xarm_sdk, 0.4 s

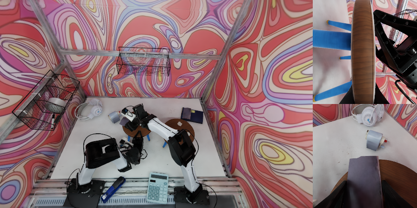R 375 122 149, 28 69 -67, 93 -37 0, 67. L 313 38 125, 100 3 0, 0 0 100, 20. Camera -117 -80 915, 67 2 -74, 7 -100 4
right.set_servo_cartesian([375.1, 122.5, 148.8, 179.8, -48.2, 68.3])
right.set_gripper_position(618)
left.set_servo_cartesian([312.8, 37.6, 125.0, 89.9, -0.1, 91.6])
left.set_gripper_position(183)

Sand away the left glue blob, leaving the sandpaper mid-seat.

right.set_servo_cartesian([373.1, 105.3, 187.1, 181.0, -46.4, 66.7])
right.set_gripper_position(518)
left.set_servo_cartesian([312.9, 37.6, 125.0, 90.0, 0.0, 91.6])
left.set_gripper_position(0)
